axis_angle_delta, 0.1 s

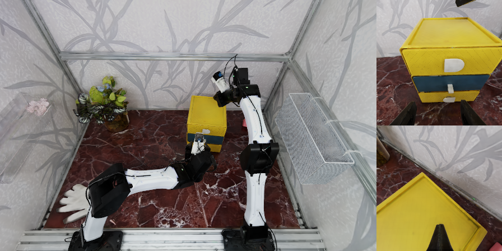R 572 -197 276, 59 47 -66, 62 -78 0, 0. L 356 -109 188, 95 -12 -28, -12 -99 0, 59. Camera -108 -49 898, 63 -1 -78, 0 -100 1

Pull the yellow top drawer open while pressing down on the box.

right position: 0.0 0.2 -0.1; rotation: 0.18 0.02 0.98 0.4
left position: 0.0 -1.3 0.2; rotation: 0.66 -0.33 0.67 1.4; gripper: 5.8
